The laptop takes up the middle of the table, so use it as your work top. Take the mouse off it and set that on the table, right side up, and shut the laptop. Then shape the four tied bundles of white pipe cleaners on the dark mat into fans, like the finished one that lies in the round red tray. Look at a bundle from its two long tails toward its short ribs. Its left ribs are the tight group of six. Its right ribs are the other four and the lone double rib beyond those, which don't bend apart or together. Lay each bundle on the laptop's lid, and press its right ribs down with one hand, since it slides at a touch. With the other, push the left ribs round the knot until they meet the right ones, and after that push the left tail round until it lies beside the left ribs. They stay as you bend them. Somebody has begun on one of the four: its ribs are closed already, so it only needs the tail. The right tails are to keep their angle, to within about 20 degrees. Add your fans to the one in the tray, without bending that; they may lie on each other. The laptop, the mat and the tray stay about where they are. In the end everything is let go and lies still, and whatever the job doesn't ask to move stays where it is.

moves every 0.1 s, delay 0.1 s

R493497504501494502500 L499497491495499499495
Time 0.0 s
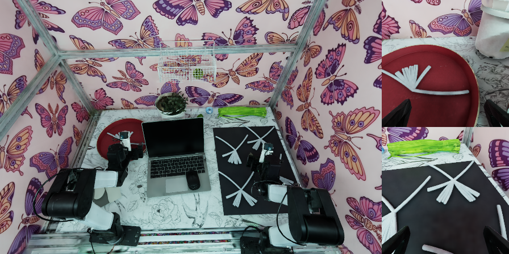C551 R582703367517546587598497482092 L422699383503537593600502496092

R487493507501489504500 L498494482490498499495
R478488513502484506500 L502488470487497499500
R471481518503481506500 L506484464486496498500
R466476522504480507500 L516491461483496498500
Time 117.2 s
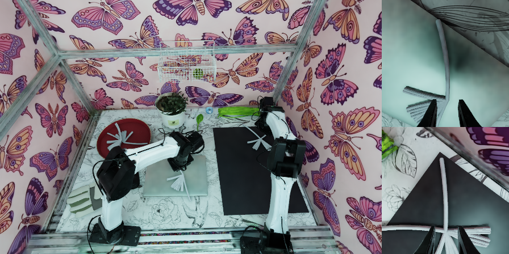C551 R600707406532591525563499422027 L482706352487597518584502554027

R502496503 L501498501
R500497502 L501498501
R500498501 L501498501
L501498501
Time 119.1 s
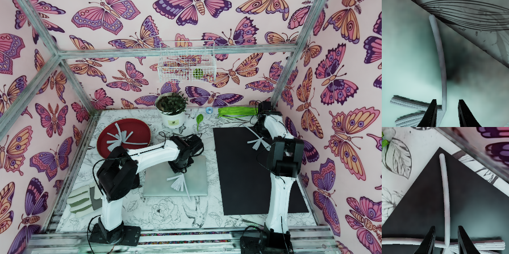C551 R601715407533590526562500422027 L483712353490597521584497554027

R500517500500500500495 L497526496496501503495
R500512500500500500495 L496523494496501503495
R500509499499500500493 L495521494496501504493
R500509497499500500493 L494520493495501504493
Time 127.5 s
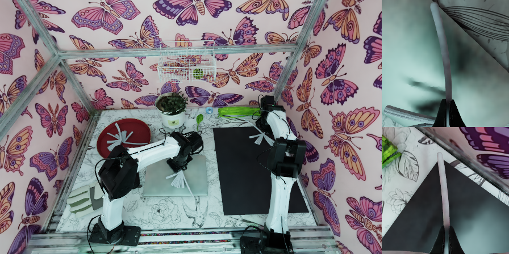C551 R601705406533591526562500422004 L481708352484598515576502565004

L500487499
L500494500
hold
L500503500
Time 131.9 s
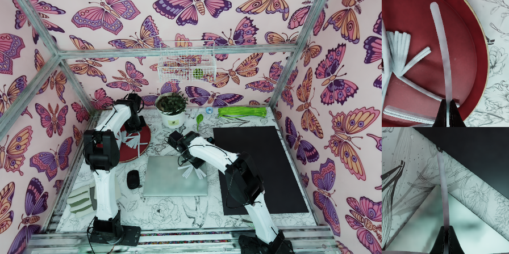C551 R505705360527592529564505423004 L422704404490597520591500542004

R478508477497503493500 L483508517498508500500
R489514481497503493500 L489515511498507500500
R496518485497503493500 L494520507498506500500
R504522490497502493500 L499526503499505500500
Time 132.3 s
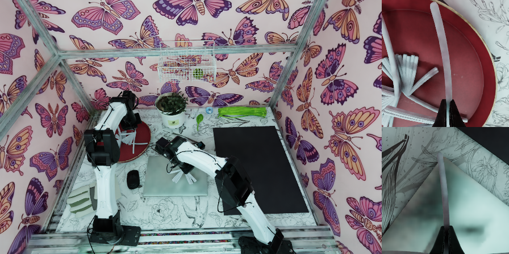C551 R495706355527592529563506423004 L416706410491598520593501538004

R506526493497501493500 L502530503500505500500
R506526494498501493500 L502529503500504500500
R505525495498500494500 L502523504501503500500
R505520495498500494500 L502516506502503500500
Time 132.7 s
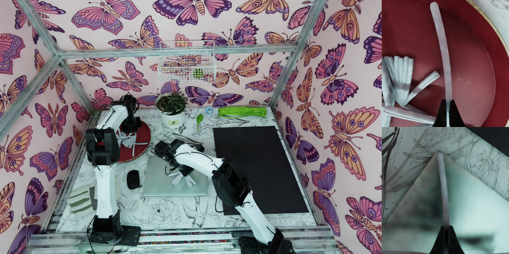C551 R495711354529592527562504422004 L416713409491598518593502536004

R505516495498500495500 L502512504
R505512495499500495517 L502510503501502500516
R505512495498500494517 L502509502500502500516
R505510495498500494511 L502509501500502500510
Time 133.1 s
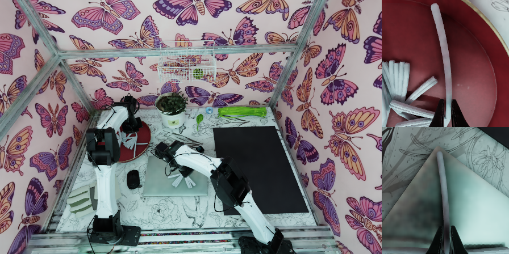C551 R495713354529592527562504422014 L416714410491598520593501536014

R505509495498500494500 L502509501
R505509495498499494500 L502508501
R505508495498499495500 L502507500
R505486496499499495500 L502486499
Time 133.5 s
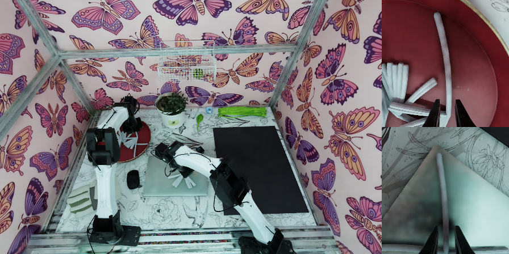C551 R495714354529592527562503421019 L416715411491598520594501535019

R505463497499500496500 L502463499
R506462497498497499495 L509462491499504496495
R508473495496495500495 L517469483498506493495
R514487489493492500493 L525482467494508491493
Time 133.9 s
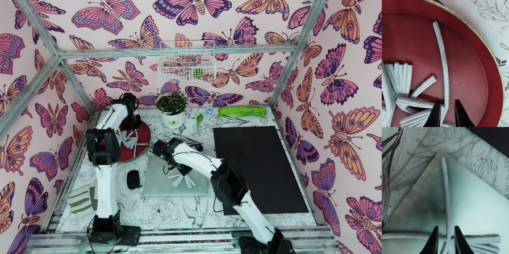C551 R494708354530592527563502422017 L417710411493598520594500533016

R513487488492491503494 L530480461495509490494
R509484489493490507495 L534473463498509489495
R504482493494490510495 L539468467501510489495
R502484494494490511495 L540469470502510488495
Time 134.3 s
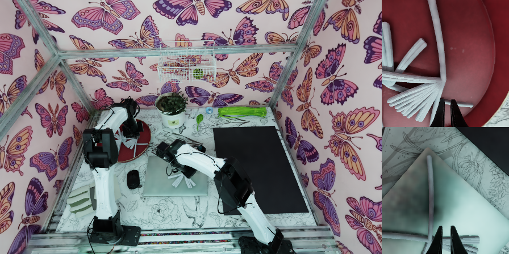C551 R499708349530593521568495427007 L423712398502600509596495527005

R501488493494490511495 L539474470501510488500
R502491492494489510500 L538478469500509488500
R501491492494489511500 L537479468500509488500
R500491493494489511500 L538479467500509487500
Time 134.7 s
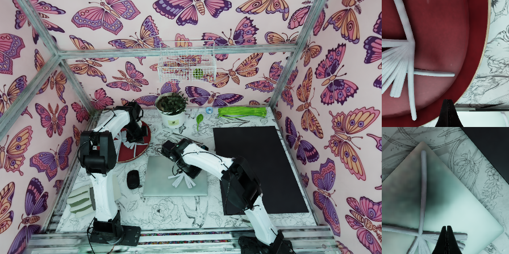C551 R501708346523596516574493433000 L433710387513599504597486519000

R500491494494489512506 L538478467501509487500
R500491494494489511500 L538479468501509487500
R500492493494489511500 L538480468500509487500
R499493493494489512500 L538482467500509486500
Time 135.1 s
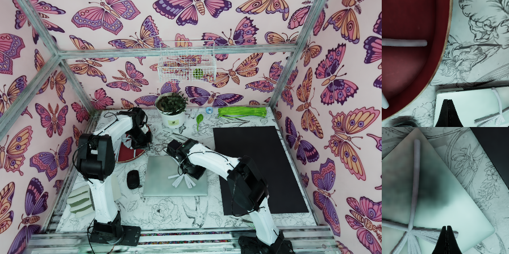C551 R503709344516598511580493440000 L443709377524597498596477512000

R499494493494489512500 L538483466499509486500
R498493494495489512500 L537483465499509486500
R498493495495489512500 L538483467500509486500
R497492495495489512500 L538484466500509486500
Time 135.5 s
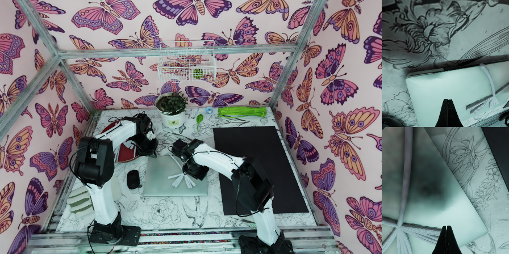C551 R504710341510599504585494447000 L453709365534594491594467505000

R496492496495489512500 L538485466499509486500
R495491498497491510500 L538486466499509485500
R495490499499494508500 L536486469499508486500
R495489500500496507500 L527485477500506488500
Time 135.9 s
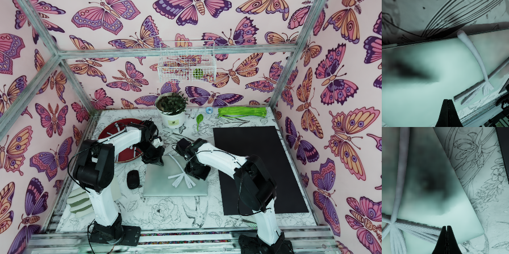C551 R505711340505600499589495454000 L463710354542589483590457499000

R496489500501497506500 L524484482501505489500
R497489501501497506500 L521484484501504490500
R497489501501498506500 L521485483501504491500
R497490501501499505500 L520485484501504491500
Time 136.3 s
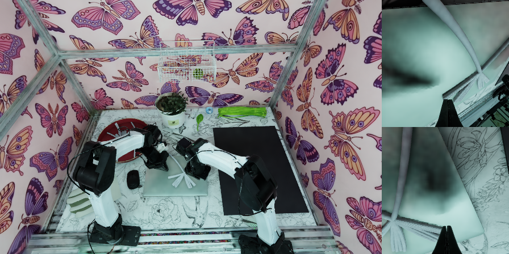C551 R504710340502600498590497456000 L468711348547586479587451496000

R498494501501499503500 L517485487501503492500
L514485490500502492500
L513484491500502492500
L513485490500503492500
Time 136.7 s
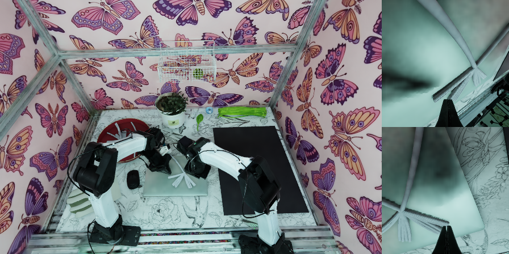C551 R504708340499600499590501457000 L472711345550583476585447494000

L513486488500504492500
L513486488500505492500
L510486491500504493500
L508486493500502494500
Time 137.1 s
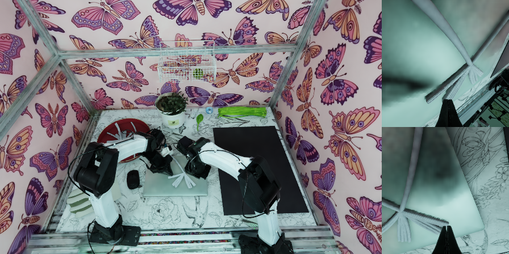C551 R504708340499600499590501457000 L474711343553581474582444492000

L507487495500502495500
L506487495500501496500
L505488495501501496500
L505488495501501496500
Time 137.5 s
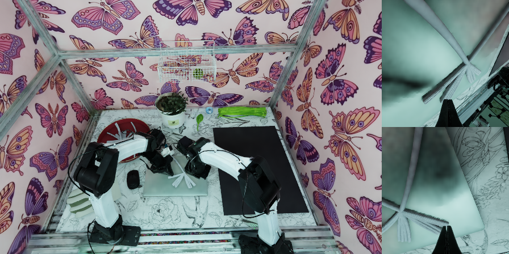C551 R504708340499600499590501457000 L475711343554580473581442492000

L504488496501501497500
L504490497
L502494498
L500497499
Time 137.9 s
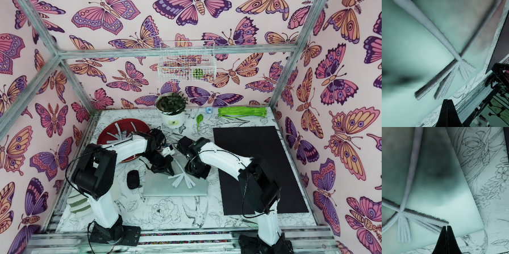C551 R504708340499600499590501457000 L476708342556579474580440490000

hold
hold
hold
hold
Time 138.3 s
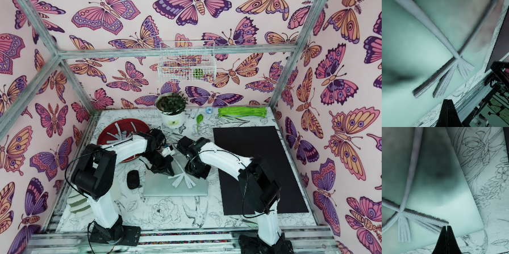C551 R504708340499600499590501457000 L476708341556578473580440491000

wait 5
R499503502 L499510506500501500500
R498505504 L498519510500502500500
R497508507500501500500 L498525509
R496510509 L498529507
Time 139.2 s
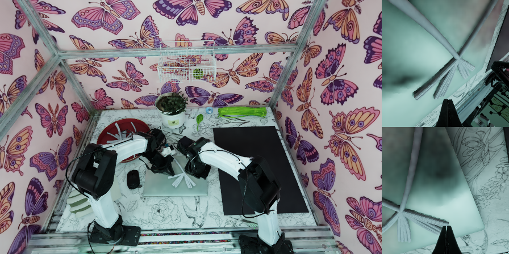C551 R504709340499600499590501457000 L476709342556578473579440489000

R495513508 L498528505
R495515507 L498527503
R494516506 L497526500
R496518504 L497523499
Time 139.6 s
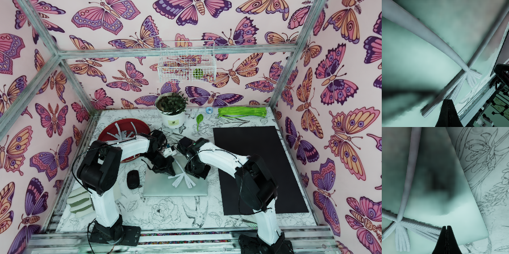C551 R503712342499600499590501456000 L476714344556578473579439487000

R497517500 L497518498
R498514498 L496516498
R495509495 L496516497497499502500
R493506492 L496515497497499502500
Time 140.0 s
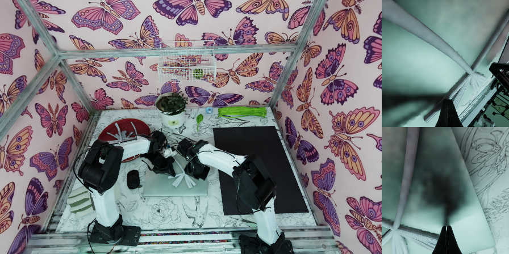C551 R503715342498600499590501456000 L477715344556578474578439487000

R487505487 L496515497497499502500
R483504482 L495515497497499502500
R479504481 L495515497497499502500
R477504482 L495514496497500503500
